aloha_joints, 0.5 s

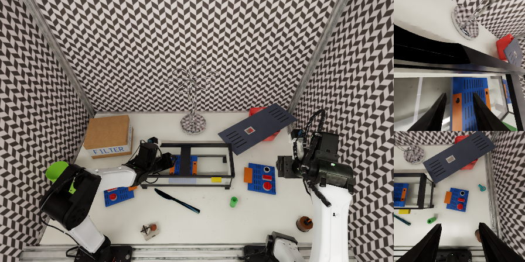R joints -17 57 71 -69 -10 -14, 235 -345 269, 58 0 -82, 0 -100 0, 65. L joints -27 98 44 14 7 -40, 377 86 73, 62 -46 -63, -4 -82 57, 43. Camera -119 -37 889, 63 0 -78, 0 -100 -1
[-0.480, 1.708, 0.771, 0.252, 0.122, -0.706, 0.45, -0.295, 0.994, 1.237, -1.209, -0.180, -0.244, 0.68]

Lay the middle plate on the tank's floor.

[-0.474, 1.684, 0.762, 0.246, 0.114, -0.703, 0.45, -0.295, 0.994, 1.237, -1.209, -0.180, -0.244, 0.69]
